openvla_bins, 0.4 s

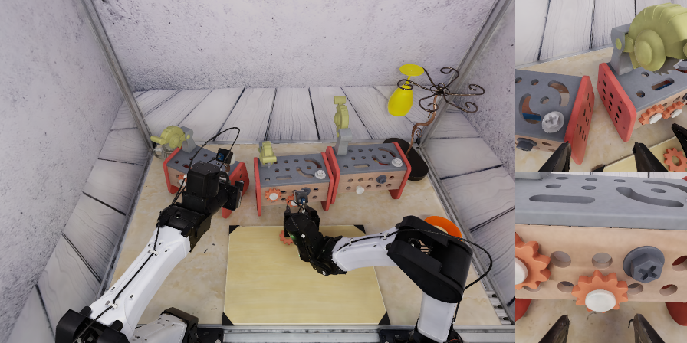R 123 120 886, -7 -49 87, 100 -8 4, 51. L -72 30 773, 30 -31 90, 94 25 -23, 50. Camera 848, -2 -65 -76

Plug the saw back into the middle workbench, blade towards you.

128 121 135 128 128 128 139 128 128 128 128 128 128 134
